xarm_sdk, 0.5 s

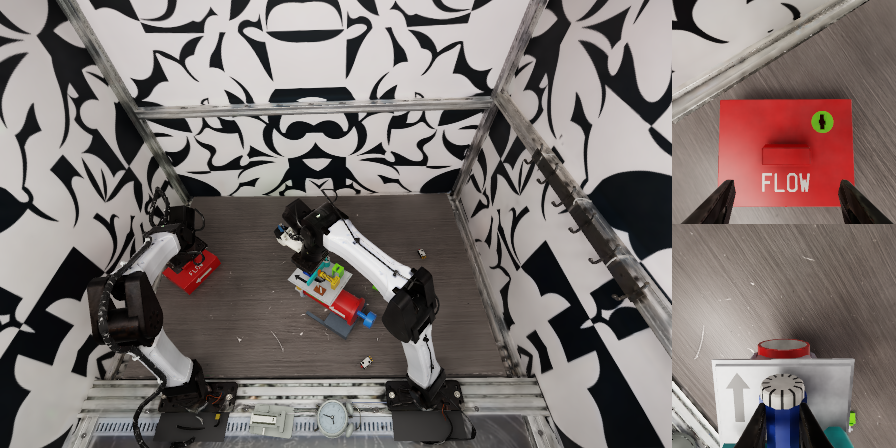R 293 6 204, 14 23 -96, 84 -55 -1, 20. L 385 420 108, 27 41 -87, 84 -54 0, 71. Camera -133 -87 921, 62 1 -78, 0 -100 -2
right.set_servo_cartesian([293.3, 5.6, 203.5, -179.4, -15.5, 56.7])
right.set_gripper_position(193)
left.set_servo_cartesian([384.7, 419.8, 108.3, -180.0, -29.5, 57.2])
left.set_gripper_position(672)

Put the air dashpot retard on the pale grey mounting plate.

right.set_servo_cartesian([291.6, 6.9, 204.3, -178.9, -14.8, 56.3])
right.set_gripper_position(312)
left.set_servo_cartesian([384.8, 419.9, 108.2, -180.0, -29.5, 57.2])
left.set_gripper_position(678)
